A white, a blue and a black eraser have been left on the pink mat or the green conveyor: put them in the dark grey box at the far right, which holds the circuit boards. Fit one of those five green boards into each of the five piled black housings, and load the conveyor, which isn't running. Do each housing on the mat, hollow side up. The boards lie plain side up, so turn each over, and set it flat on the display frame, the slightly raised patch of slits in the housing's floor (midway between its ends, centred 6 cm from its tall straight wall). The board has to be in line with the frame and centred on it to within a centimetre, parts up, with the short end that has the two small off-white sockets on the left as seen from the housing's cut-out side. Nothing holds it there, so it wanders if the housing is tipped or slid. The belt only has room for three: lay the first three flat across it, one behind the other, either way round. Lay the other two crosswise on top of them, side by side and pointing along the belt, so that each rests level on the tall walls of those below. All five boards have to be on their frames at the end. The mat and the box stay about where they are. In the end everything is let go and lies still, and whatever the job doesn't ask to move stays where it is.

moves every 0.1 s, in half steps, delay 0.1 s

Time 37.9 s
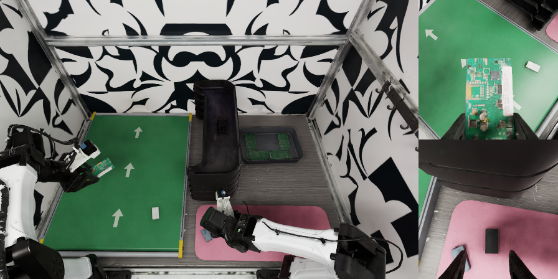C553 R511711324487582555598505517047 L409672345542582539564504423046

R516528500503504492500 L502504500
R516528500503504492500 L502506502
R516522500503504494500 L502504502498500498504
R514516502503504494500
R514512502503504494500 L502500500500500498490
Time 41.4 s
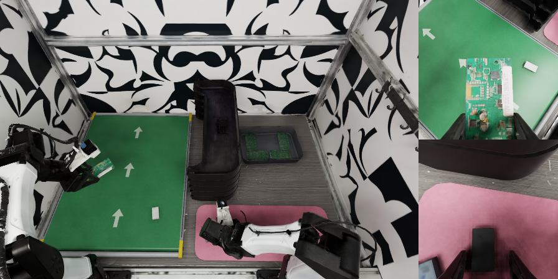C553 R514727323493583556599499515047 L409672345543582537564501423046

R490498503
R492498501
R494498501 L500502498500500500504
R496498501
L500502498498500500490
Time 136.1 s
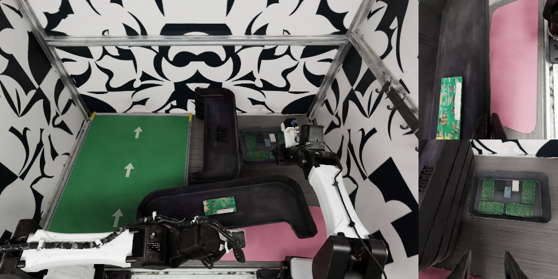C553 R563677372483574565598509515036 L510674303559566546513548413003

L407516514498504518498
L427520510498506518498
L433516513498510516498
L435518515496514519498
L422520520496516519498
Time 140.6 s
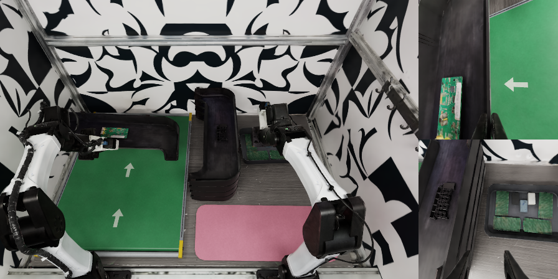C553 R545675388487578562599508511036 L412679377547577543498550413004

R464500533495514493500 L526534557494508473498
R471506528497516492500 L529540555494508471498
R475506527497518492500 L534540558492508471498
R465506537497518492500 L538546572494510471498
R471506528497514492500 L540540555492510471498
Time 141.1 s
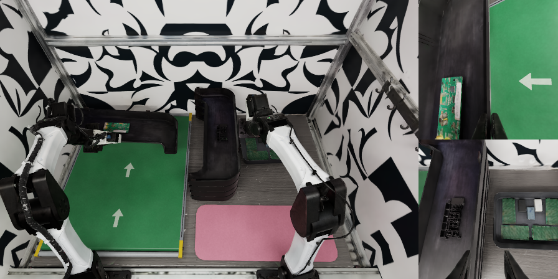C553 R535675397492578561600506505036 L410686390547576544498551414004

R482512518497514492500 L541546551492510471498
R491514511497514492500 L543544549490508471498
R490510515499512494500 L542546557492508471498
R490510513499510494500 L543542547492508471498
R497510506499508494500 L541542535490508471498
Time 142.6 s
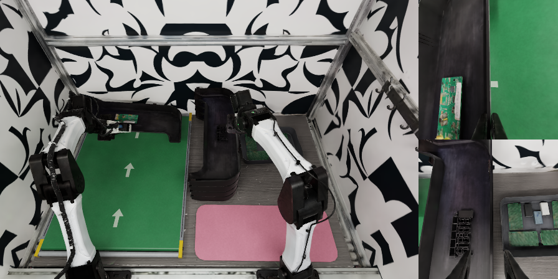C553 R529677402498579562600504499036 L411700414548575546497554416004

R502510500 L543526486484508472498
R502510500 L542524484484508472498
R502508500 L542524484484508472498
R500506500 L542524484484510474498
L540520485486510474498
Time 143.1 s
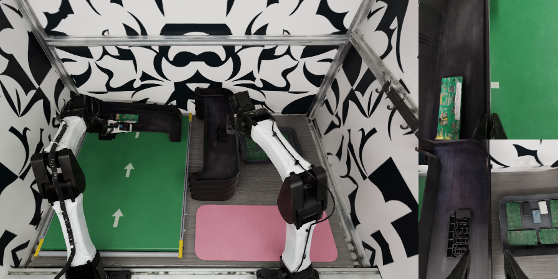C553 R529678402500579561600502497036 L411701414549575545497553415004

L534510485491508477498
L527494488495506480498
L519484493502506486498
L514486496503504490498
L508488499503502494498
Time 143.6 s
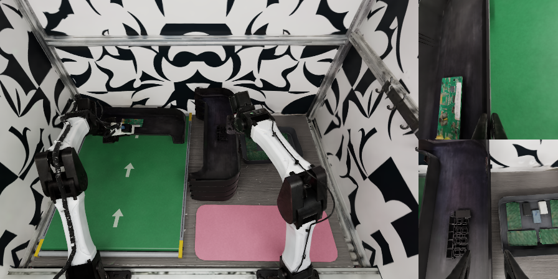C553 R529678402500579561600502497036 L415705412557573539499548412004

L502492500
L500496500
L498496500
L496498501
hold
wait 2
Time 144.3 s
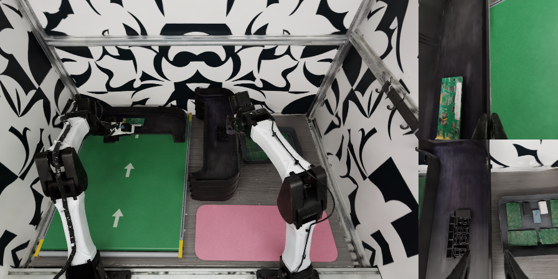C553 R529678402500579561600502497036 L416704412559571539500548412004

L498496500
L498496500
L496494501
L498494500
L498492500
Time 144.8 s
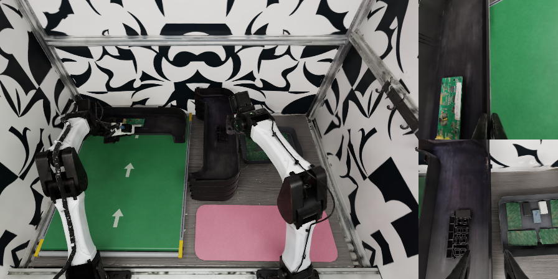C553 R529678402500579561600502497036 L416704412559571539500548412004

L498494500
R501504504 L498500500
R501508506 L498506500
R502518512 L498520500
R504528518 L498532502
R505536522 L496542503
R507540521500498500500 L497548504
R504526516 L497536506
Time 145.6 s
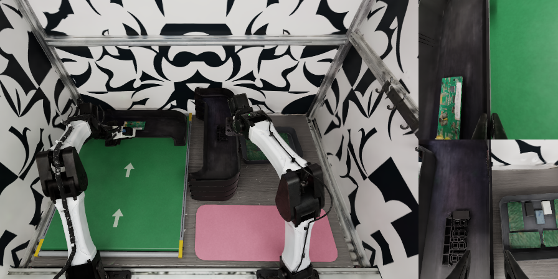C553 R529683404500580561600502497036 L416709412559571539500548412004

R504518512 L497538508
R506510511 L497538508
R507508509 L497544506
R507506509 L498548502
R507502509 L498548502
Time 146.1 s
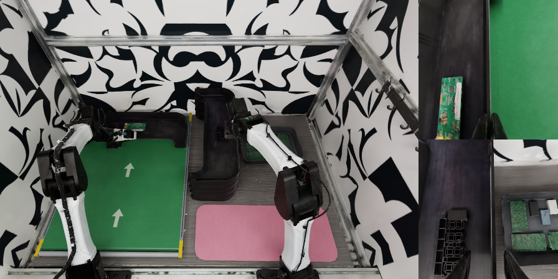C553 R528688405500580560600502498036 L416713412558570541500550413004

R509500509 L498550502
R509502507 L498550500494500501498
R509502505 L498552500494500501498
R511502505 L500556498492500499498
R511500505 L500558498492500499498
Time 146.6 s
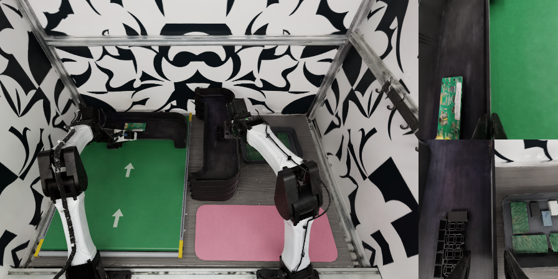C553 R528689405500579561600502498036 L416714413558570542499552414004

R511500505 L499558496490500499498
R508498503 L499558496490500499498
R504498501 L499556496490500499498
L499556496490500499498
L499556496490500499498
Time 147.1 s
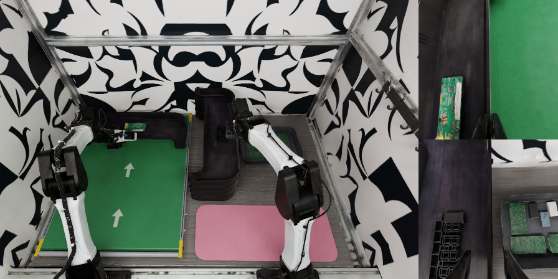C553 R529689406499579561600502498036 L416714413558570542499552415004

L499556496490500499498
L499550494490500499498
L499530494494500501498
L498506498
hold
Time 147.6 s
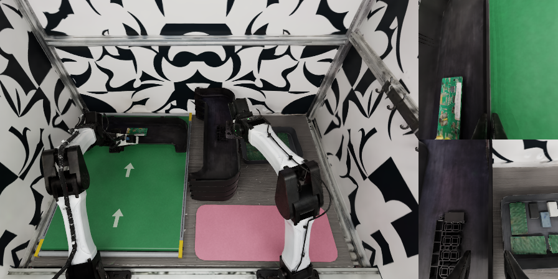C553 R529689406499579561600502499036 L416721412559571539499548413004

hold
R500498500500500500464 L500498498500500500521
R500500500500500500464 L500498500500500500521
R500498500500500500485 L500498498498500500516
R496498501 L499502492
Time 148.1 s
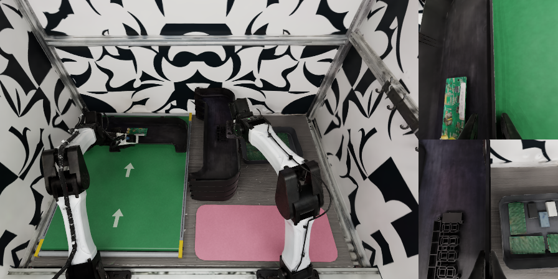C553 R530689406500579561600502498004 L416721414559570541499551414023

R496498501 L499504490494500501500
R496498501 L499504490494498501500
R496492501 L500498488
R498486498 L500490486
R500470498 L499474478
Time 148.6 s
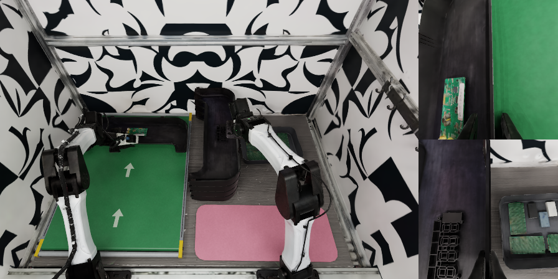C553 R530689406500579561600502498004 L416721413559570540499550413024

R499452496 L498458470
R499434494 L497444466
R499418494 L497440466
R503414494506500501497 L498456470
R503410496510500503497 L496474472
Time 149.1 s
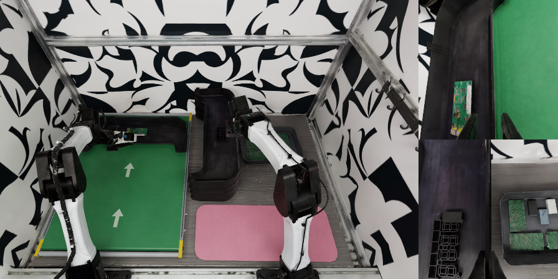C553 R530688405500582557600500498004 L417712409559570540499550414024

R502418498513500504497 L495494478
R498428502515502504497 L494504483
R497428506517502506497 L494504487
R496426513519502508497 L494504489
R496424515521502507497 L495502491
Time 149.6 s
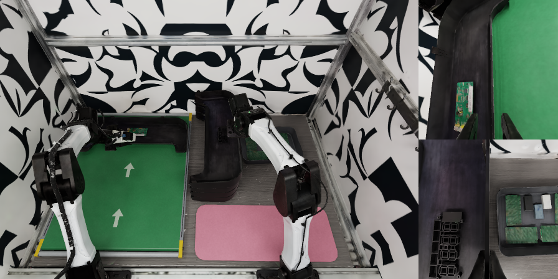C553 R531687403502585553600498499004 L417709407559570540499550413024

R496424517521502507497 L495502491
R496430515519502508497 L495500493
R497440510517502506497 L496498497
R499458506513502504497 L496498501
R499480504506502503497
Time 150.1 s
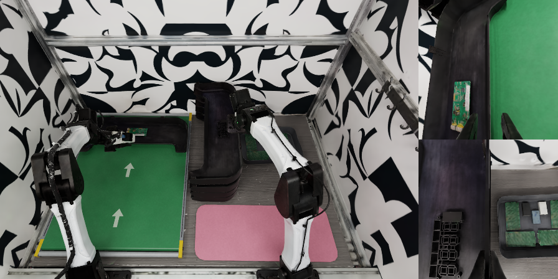C553 R530679404500581559600501499004 L417710406559571539500549413024

R499498506
R499508506
R499510504
R499510504
R499510504
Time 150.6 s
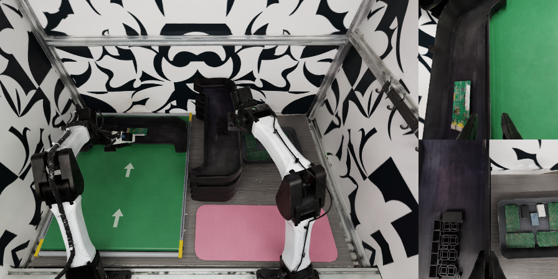C553 R530676404499579561600502499004 L417710406559571539500548413024

R499510504
R501510504
R500510502
R500510502
R500510502
R502510498498496498497
R505506495498490500497
R514500484498478500497 L507492493504502497500
R518496471498466500497 L514486486505502495500
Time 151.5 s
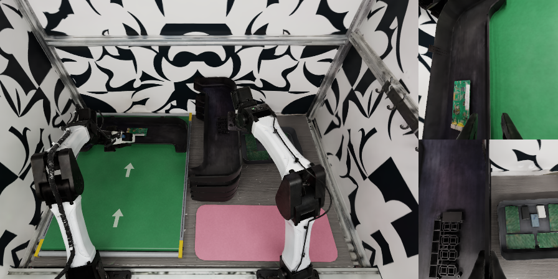C553 R530676405499579562600502500004 L417710406559571539500548412024

R528490454498456502497 L532470467511506489500
R533470443503448504497 L549456455518508482500
R518456453507454505497 L548454465518508482500
R506454457511454507497 L554448467521508479500
R498468454509454507497 L562446464523510475500
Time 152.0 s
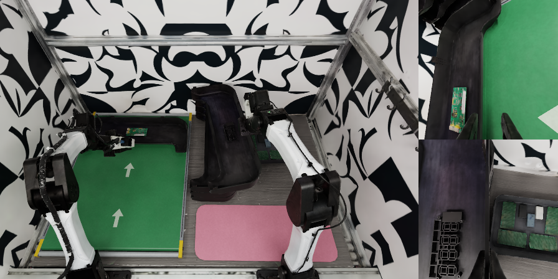C553 R537676400488580559598502518004 L420705399562567542500553415024

R501484445505450507497 L572448448523512473500
R500492452501460506497 L558456466517512478500
R502490451503462508497 L557452470519512477500
R499488446505458507497 L560452464521512475500
R501488435505454509497 L569452442520512471500
